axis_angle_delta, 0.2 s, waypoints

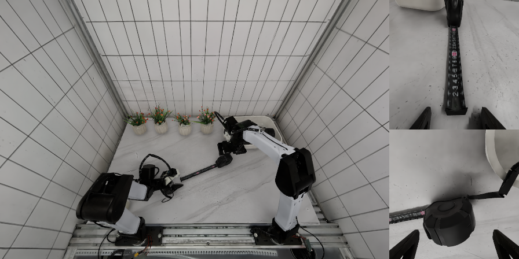R 364 -131 95, 7 8 -99, 13 -99 -7, 93. L 244 144 13, 33 -82 -46, -93 -38 1, 57. Camera -53 61 796, 65 0 -76, 0 -100 0

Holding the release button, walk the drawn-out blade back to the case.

right position: -0.5 0.4 1.1; rotation: 0.23 0.09 0.97 15.4; gripper: 9.3
left position: 0.0 -0.1 0.1; rotation: -0.40 -0.39 -0.83 0.2; gripper: 5.8
